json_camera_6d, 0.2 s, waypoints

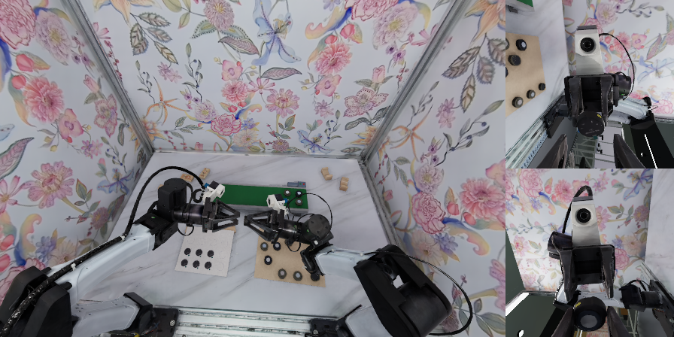R -6 155 619, -97 -22 1, -15 68 72, 29. L -53 146 616, 99 13 11, 16 -64 -75, 43. Camera 809, -1 -65 -76
{"right": {"position": [-0.006, 0.155, 0.619], "rotation": [0.170, -0.702, 0.692, -0.146, 0.676, 0.722], "gripper": 0.029}, "left": {"position": [-0.053, 0.146, 0.616], "rotation": [0.025, -0.760, 0.649, 0.163, -0.637, -0.753], "gripper": 0.043}}

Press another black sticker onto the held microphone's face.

{"right": {"position": [-0.006, 0.155, 0.619], "rotation": [0.170, -0.702, 0.692, -0.146, 0.676, 0.722], "gripper": 0.022}, "left": {"position": [-0.056, 0.147, 0.616], "rotation": [0.028, -0.755, 0.655, 0.164, -0.643, -0.748], "gripper": 0.044}}
